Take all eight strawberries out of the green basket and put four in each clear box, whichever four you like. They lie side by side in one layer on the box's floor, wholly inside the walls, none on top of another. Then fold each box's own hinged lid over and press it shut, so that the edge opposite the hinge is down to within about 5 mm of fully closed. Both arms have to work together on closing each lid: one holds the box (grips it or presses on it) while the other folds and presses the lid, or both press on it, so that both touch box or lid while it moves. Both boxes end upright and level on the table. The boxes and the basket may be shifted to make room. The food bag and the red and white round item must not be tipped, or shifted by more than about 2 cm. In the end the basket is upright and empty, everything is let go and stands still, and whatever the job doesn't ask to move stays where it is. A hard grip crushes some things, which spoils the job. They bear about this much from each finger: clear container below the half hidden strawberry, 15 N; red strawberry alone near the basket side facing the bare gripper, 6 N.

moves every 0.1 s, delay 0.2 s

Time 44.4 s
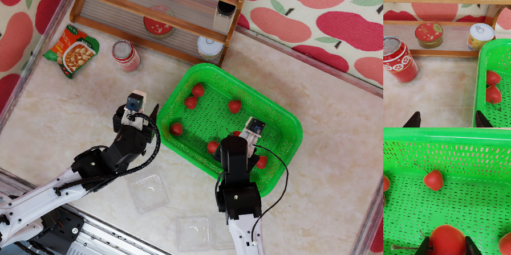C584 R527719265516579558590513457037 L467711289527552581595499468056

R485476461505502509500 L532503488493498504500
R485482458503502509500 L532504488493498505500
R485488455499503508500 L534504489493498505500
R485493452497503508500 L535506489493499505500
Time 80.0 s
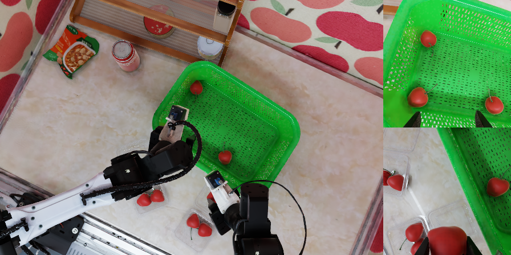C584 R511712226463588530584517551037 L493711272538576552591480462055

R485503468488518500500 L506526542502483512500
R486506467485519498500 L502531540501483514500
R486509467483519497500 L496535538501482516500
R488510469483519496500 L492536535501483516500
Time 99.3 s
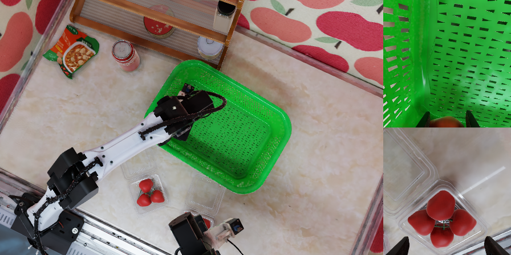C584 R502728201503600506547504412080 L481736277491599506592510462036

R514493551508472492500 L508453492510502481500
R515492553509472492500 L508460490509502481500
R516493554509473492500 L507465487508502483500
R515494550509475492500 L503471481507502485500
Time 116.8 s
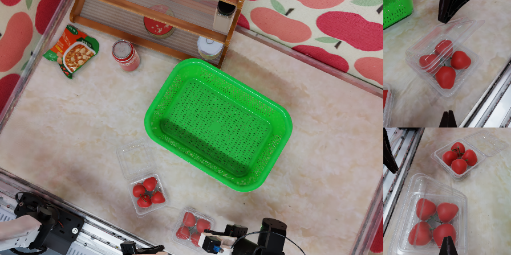C584 R506723203426561527534499594000 L477724194572565524529503404000

R494499496505499505500 L533475509499503487500
R495498498505500504500 L533473507498502486500
R495498497505500504500 L533472508498500485500
R495498499504500504500 L531470508498499485500
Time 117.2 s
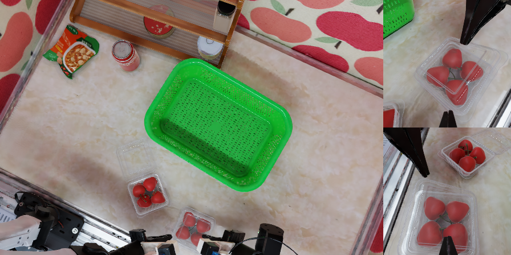C584 R505726199425560527533500594000 L482726200572566521525504403000

R496496501504499504500 L528469503498499484500
R496495503503499504500 L525469499498499484500
R497494503503499504500 L523471498498498484500
R497494503503499504500 L521473498498498485500
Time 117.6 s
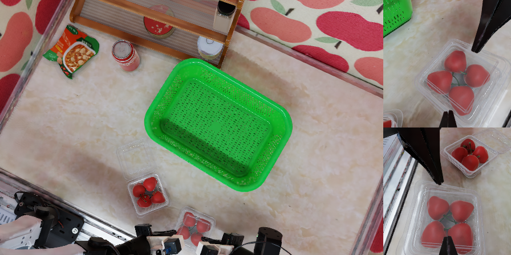C584 R504727198424559528534499594000 L485729202571567520523504403000

R497495503503499504500 L519475498499497485500
R497495503503499503500 L517476499499497486500
R498496503503499503500 L517474500499497486500
R499497502 L517471501499497486500
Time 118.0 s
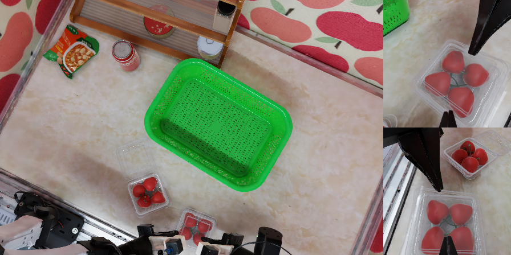C584 R504727198424558528534499594000 L486730202572566519523503403000

L517470502499496486500
L517470502499496486500
L517470502499496486500
L517470502499496486500
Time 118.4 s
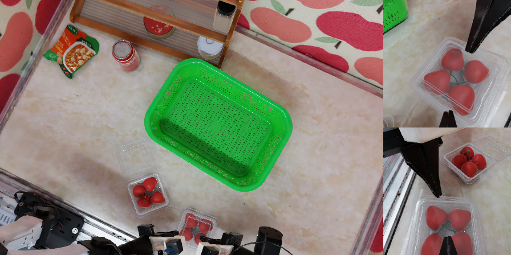C584 R503726199422556528533498594000 L486731201573566519523503403000

L515472502499497487500
L512475501499498489500
L510480500499498492500
L507485500499499495500
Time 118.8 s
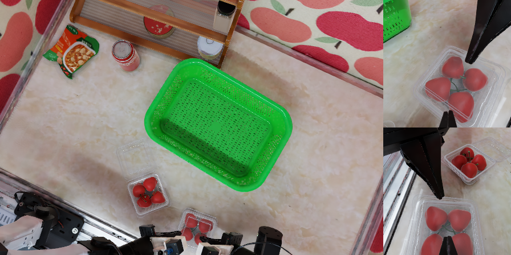C584 R503726199422555528532498595000 L488728202576562521525502403000

L504492500
L503495499
L502497499
hold
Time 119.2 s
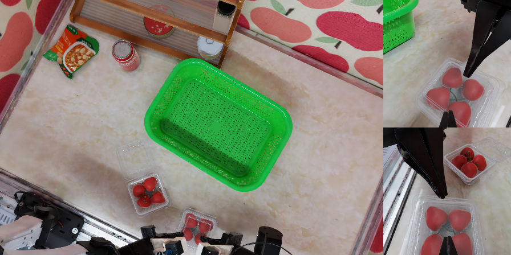C584 R503726199422555528532498595000 L490724202579557521526500403000

hold
L499502500
L498503500
L498503500
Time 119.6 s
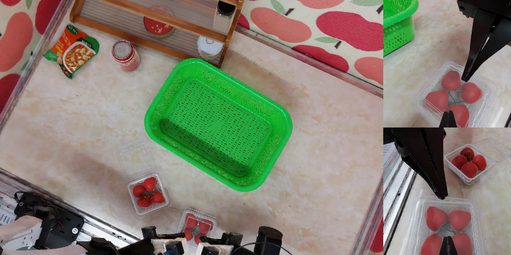C584 R503726199422555528532498595000 L491723202580557521526500403000

L498503500
L498503500
L498502499
L499502499
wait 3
R504501499 L504501499
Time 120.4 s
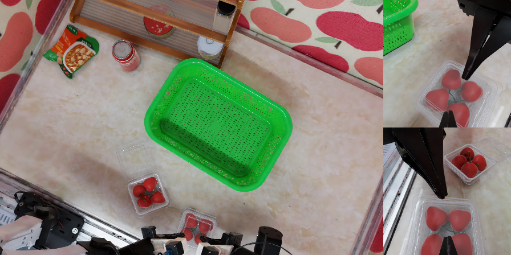C584 R503726199422555528532498595000 L490723202579557521526500403000

R508501497 L507501497
R506505495 L506506495
R502507494 L504514493
R498510493 L500521492
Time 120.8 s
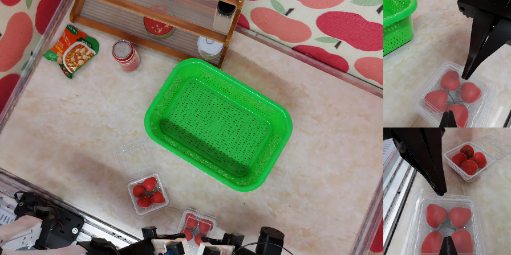C584 R505726198422556528533498594000 L491723201580557521526499403000

R497514491 L499522491
R497514493 L498521494
R498513495 L497521497
R499513495500500498500 L496519500501497500500
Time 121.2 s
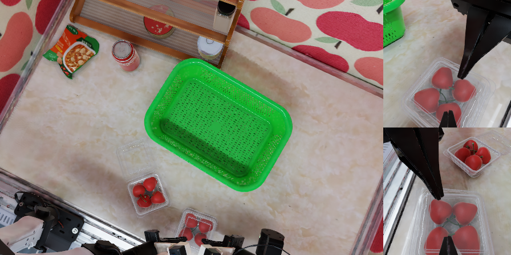C584 R505729196422556528533499594000 L492727198579558519523500403000

R501513494498500497500 L494518502501497501500
R502509496499500497500 L494514503
R502507498 L495511504
R501506497 L496509504
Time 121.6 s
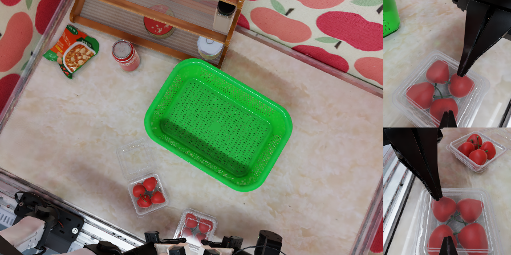C584 R505732195422556528533499594000 L491731197579559519524499403000

R501506497 L496509504
R498497502503500502500 L501500503501498497500
R494487506506499506500 L507490502500497493500
R494487506506499506500 L505477503500498493500
R495489504505499505500 L502466504500499495500
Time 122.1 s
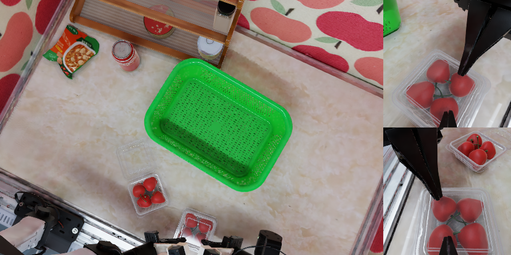C584 R505732195422556528533498594000 L491731197580558519524499403000

R496478503503500504500 L490465512500501496500
R496467503502500503500 L480469521501503497500
R487464510501501502540 L470485527502505500500
R478469517499501502540 L462503531503507504500
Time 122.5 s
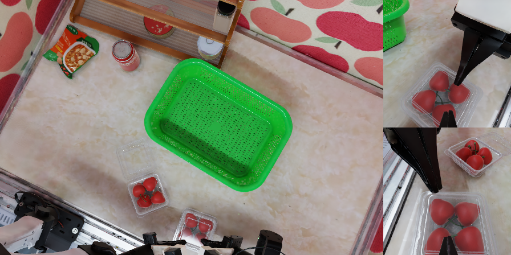C584 R504730196421554530533496594000 L491721198584552519524495403000

R470484521496502502540 L461510527504509505500
R471493529495506500517 L462510524503510504500
R472497537497508498510 L464508522503511502500
R473497542499509497500 L465508521503512502500
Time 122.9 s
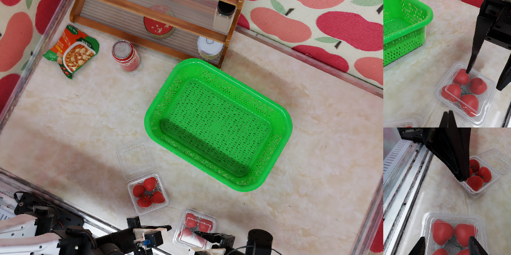C584 R497723198420553526529497596050 L480717209585550517523495403000

R473497545502510497500 L465510520503512502500
R473496546503510498500 L464512518503513503500
R472496546504509498500 L464514516503514503500
R471495546504509498500 L464516514502515504500
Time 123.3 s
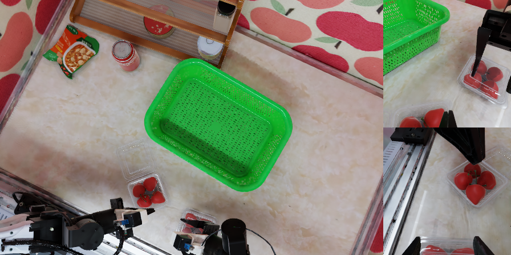C584 R487726205423558524531502595056 L469716220587547516520496402000

R470494545505508499500 L464519511502517504500
R469495543505508499500 L465520509501518503500
R479493534505507500500 L476518496500518503500
R482492531505506500500 L478517493500519502500
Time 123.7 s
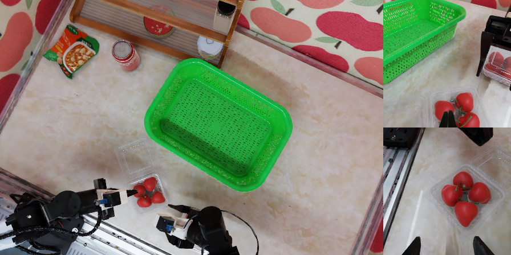C584 R478729214426562526535503593056 L458717233588546516518499402000

R483491529505506500500 L478514495500519499500
R484491524505504501500 L481512498500514499500
R489491518505503501500 L481514499500515498500
R494490513505503502500 L483512496501518496500
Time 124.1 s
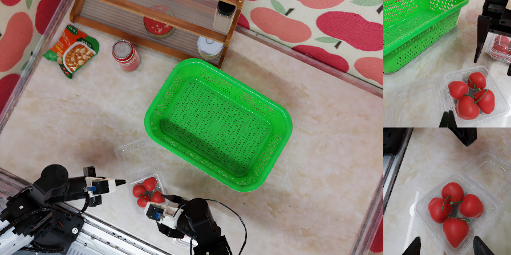C584 R473730220428564529539502592056 L449722239587549511513500401000

R495489512505503502500 L484509501501513496500
R494489512505502502500 L489506500503513494500
R495490511505502502500 L495502498506514492500
R495491509504501502500 L495503502505512492500
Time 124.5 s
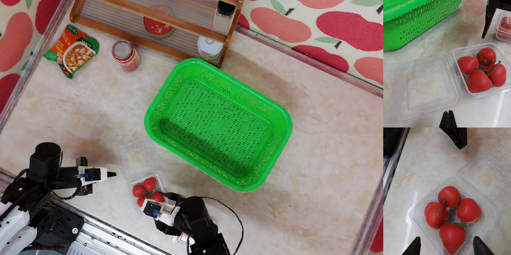C584 R472730222429564530540502591056 L442730241585552504507495400000

R496493507503501501500 L495504502504510493500
R498496504 L499498499504509493500
R499498501 L501496498505507493500
L502497497503506493500
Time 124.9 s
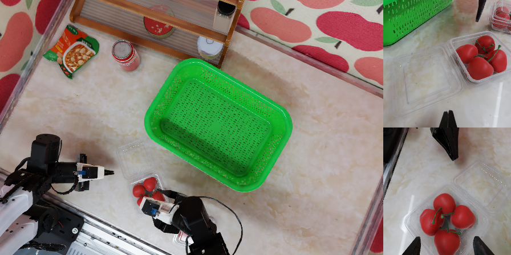C584 R471728224429562533541499591056 L439734243586550498500496400000

L501501497501505494500
L501501498500504494500
L502501498501504494500
L502500499501503494500
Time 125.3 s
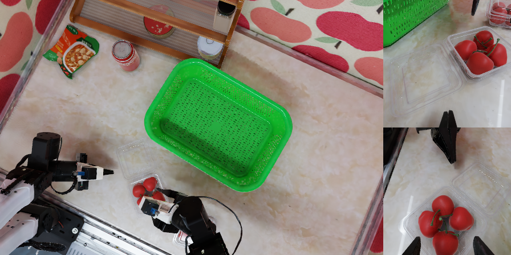C584 R470727224429561534542498591056 L438736243587549496496499400000

L502498499501503494500
L502496498500502494500
L502494497500502494500
L503493497499502494500
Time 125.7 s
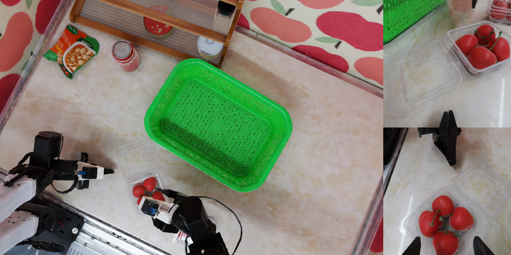C584 R470727224429561534542498591056 L438738243587549495495500400000

L502494496498502494500
L502494495498502495500
L502494496498502496500
L502495497499501497500
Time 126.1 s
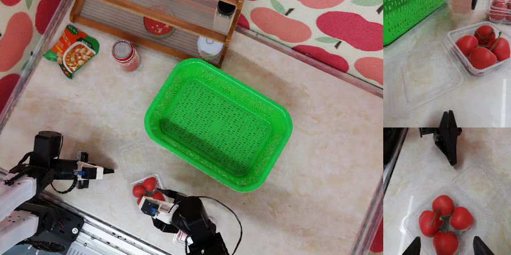C584 R470728224429562534542499591056 L438738244588547495494501400000

L501497498
L501498499
hold
hold
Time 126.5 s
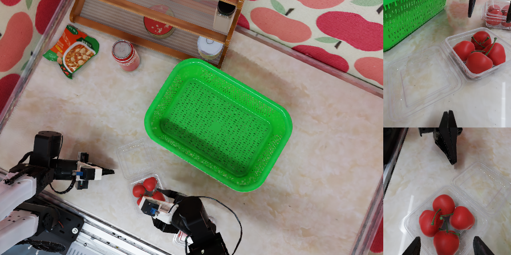C584 R471728224429562533542499591056 L439737243590544494493501400000

hold
hold
hold
hold
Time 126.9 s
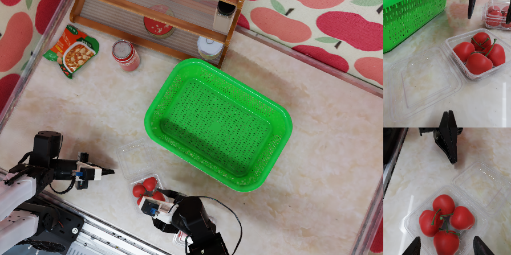C584 R471728224429562533542499591056 L439736243590544494493502400000

R500509502502499502500 L502509499
R500518504504498503500 L504516499
R502524502503498502500 L504520499
R503528499 L504520501
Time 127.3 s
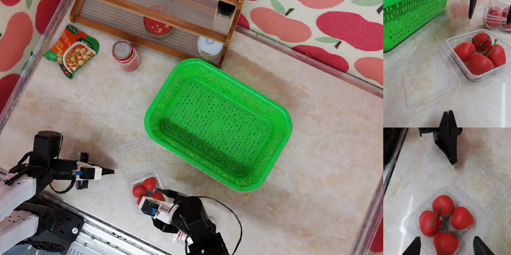C584 R470728225429561534542498591056 L439737243590544494493500400000

R504521497499498500500 L503516505503499501500
R506517496498499499500 L502515505504499501500
R507517494496500498500 L500511504504499501500
R509520491494500497500 L500508503504499501500
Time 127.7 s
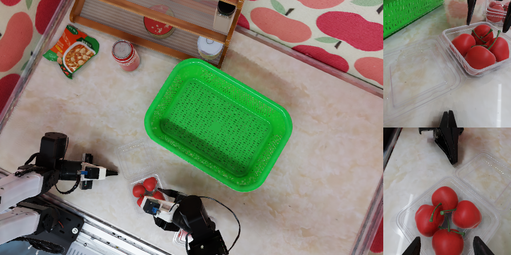C584 R471735224429562533541498591056 L440742242590543492493497400000

R509519492494501497500 L503506504503499502500
R508517494495500497500 L506506504
R507514495496501498500 L508507504
R507514495496501498500 L508508505
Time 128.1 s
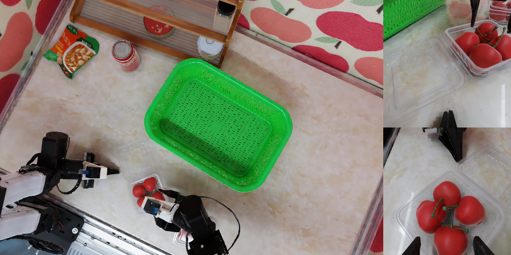C584 R471737223429563532541499591056 L441743243590542493493499400000

R507514495496501498500 L505507505501498502500
R507514495496501498500 L501507504502498503500
R507513496496501498500 L500501505501497503500
R507513496496501498500 L501494507501497504500
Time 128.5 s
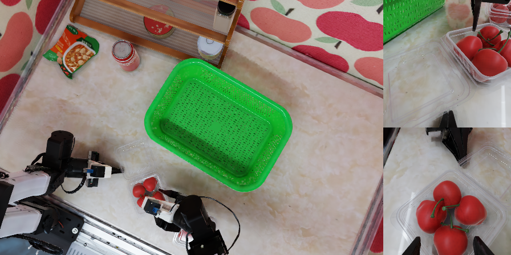C584 R471737223429563532541500591056 L444743244591542492491499400000

R507512495496501497500 L501487508502497503500
R506512495497501496500 L502483510501497503500
R506511495497501496500 L502483509500496504500
R506510496497501496500 L502484507498496506500
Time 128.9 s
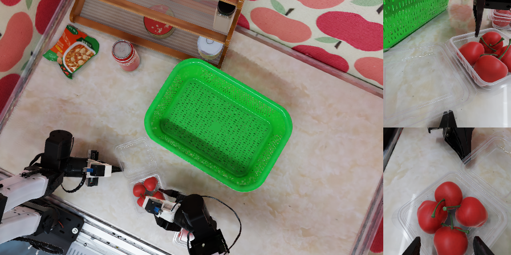C584 R471737223427561531540500592056 L445740245591542494493501400000

R506510496497501496500 L502485503498495509500
R506510496497501496500 L503485503498495511500
R506510496496502497500 L504486502498494512500
R505510496496502497500 L504487503497494512500
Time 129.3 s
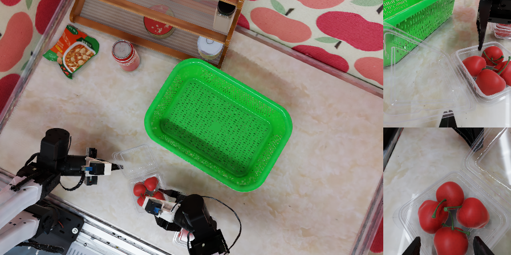C584 R471737223427561531539500592056 L446732247590544496495502400000

R505510496496502497500 L504488502497493512500
R506510495496502497500 L505488501498493512500
R506510495496502497500 L505489498499494512500
R506510495496502497500 L505489496499494511500
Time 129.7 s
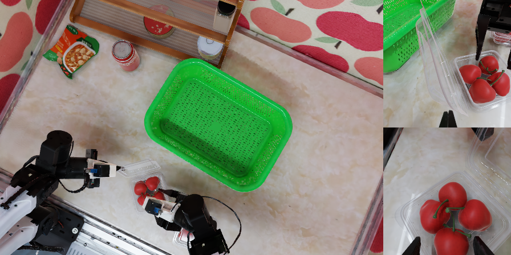C584 R471737223427561531539499592056 L449726245586552497496501400000

R505510495496502497500 L505492494499494510500
R505510495495502496500 L505493492500494509500
R505510495495502496500 L505495492501494506500
R506510495495502496500 L505494493501494504500
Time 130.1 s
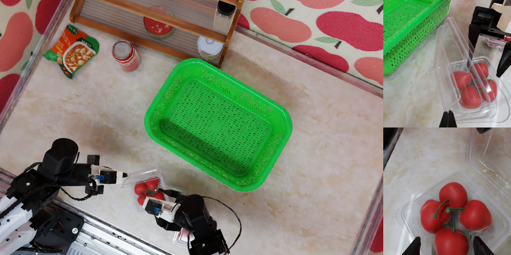C584 R471737223427561532539499592056 L451722241581558496496499400000

R502501500499501499500 L504496500502493503500
R498492505502500501500 L502499506502494502500
R496483507504500502500 L500501510502494502500
R495474509506499503500 L500500510503495502500
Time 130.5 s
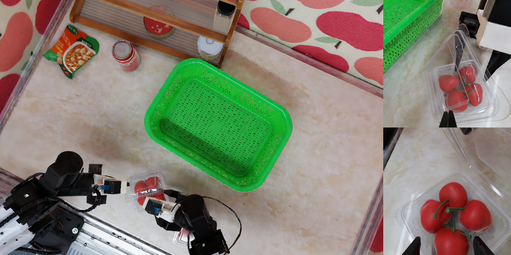C584 R471737223427561532539499592056 L453720236579561496497497400000

R506469502503500502460 L501500509503496501500
R517464495501501500460 L501499509504497501500
R526462492502500501462 L504499503504498499500
R527461489505498503473 L507499496503499498500
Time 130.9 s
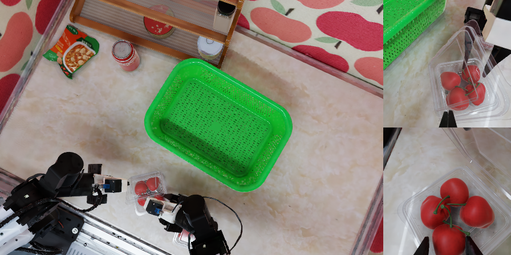C584 R474737222429564531541501591033 L453720236578562498500497400000

R518457490506491507473 L509499489502499496500
R507450491507484511473 L509502486502499496500
R487443502509479514490 L508506486501498496500
R472437513511477515490 L508507488501497496500
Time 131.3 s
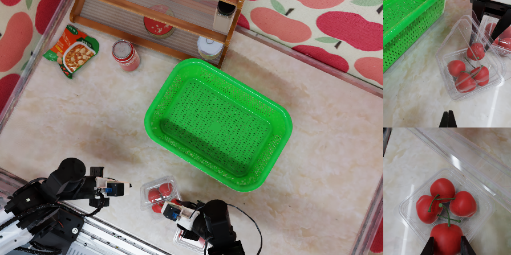C584 R486732218434568531544502590028 L455720234579562499500499400000

R460446523512481514490 L508508490501497496500
R458461524509486512490 L507506492501497496500
R463472518508490511490 L506504497501497496500
R466473518508493510490 L506503498501497496500
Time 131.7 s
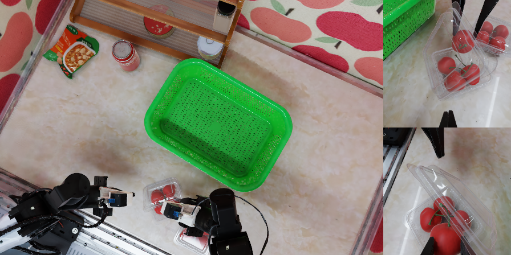C584 R484724222427565522531503595028 L456723228580560498499498400000

R468469523510495511490 L506503498502497496500
R468467526511496511490 L506503496502498496500
R471467525512497511490 L504503497502498496500
R476469520511497511490 L503501501502498497500
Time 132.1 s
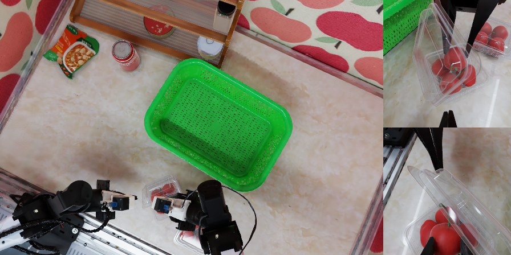C584 R478728223426565516527506596028 L458725226581559499500498400000

R480471516511497510490 L502499502502498497500
R482473514511497510490 L502498503502499497500
R483474512511497509490 L502499501
R483477509510497509490
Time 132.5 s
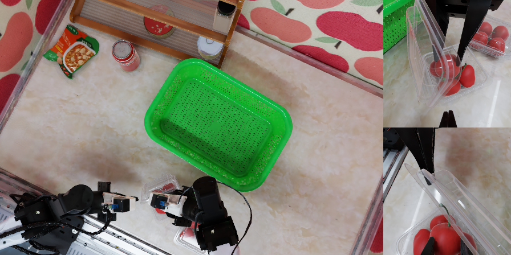C584 R476729225425564517527505596028 L458726225581559501502499400000

R484479507509497509490
R484478508508497509490
R484476508508497509490
R484476507507497508490
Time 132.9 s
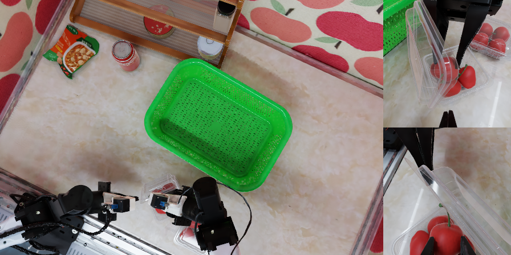C584 R476729226425563519527503596028 L458726225582558501502500400000

R484476506507497508490
R485476506507497508490
R485476506507497508490
R486477506507497508490
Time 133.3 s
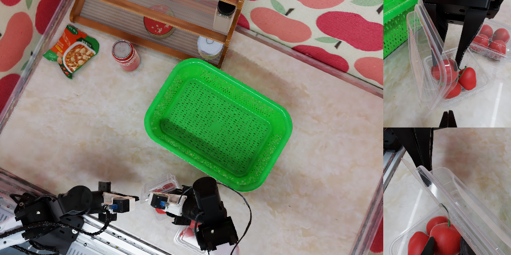C584 R475729226424562519527503596028 L459725225583556502502500400000

R489479505506497507490
R493482505505498505490
R496485504504499503490
R498488504503499502490
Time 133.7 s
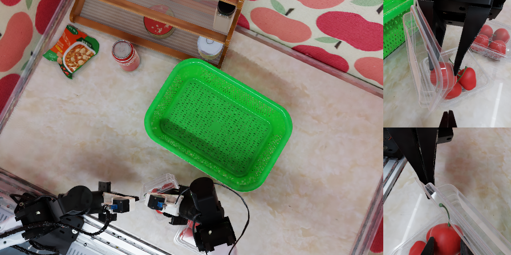C584 R472727227421558520525501597028 L459725225583556502502500400000

R499492504
R499496503
hold
R501502500
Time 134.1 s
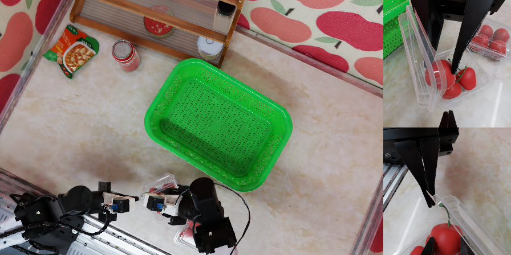C584 R471723227419555520524499597028 L459725225583556502502500400000

R501502500
R501502500
R501502500
R501502500
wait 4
L493499509500498500500
L487497517500497499500
L486497526500494498500
L489498527499493498500
